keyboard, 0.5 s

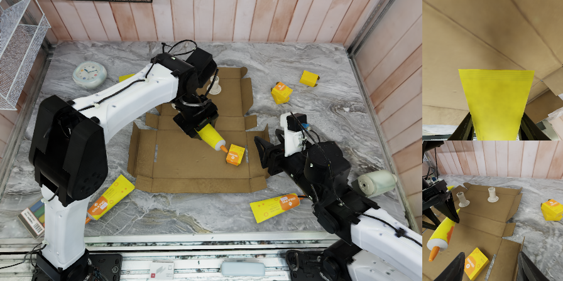R 160 559 296, -42 35 84, 91 14 40, 60. L 2 621 348, 31 95 -4, 75 -22 63, 47. Camera 702, 3 89 45, 100 -3 0

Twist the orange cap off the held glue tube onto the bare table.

R> a48 r1 s13 k3 q8 j1 L> d7 r8 w7 q5 l5 x10
